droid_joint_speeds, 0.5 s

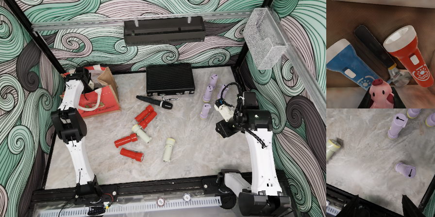R joints -7 63 73 -81 -11 -30, 210 -297 229, 33 15 -93, 42 -91 0, 60. L joints 5 138 126 -72 4 -7, 491 337 70, 12 -6 -99, 20 -98 8, 23. Camera -111 -27 979, 50 -2 -87, -7 -100 -2

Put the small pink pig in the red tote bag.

[0.00, 0.00, 0.00, 0.00, 0.00, 0.00, 0.35, 0.00, -0.01, -0.01, 0.01, 0.01, -0.01, 0.80]
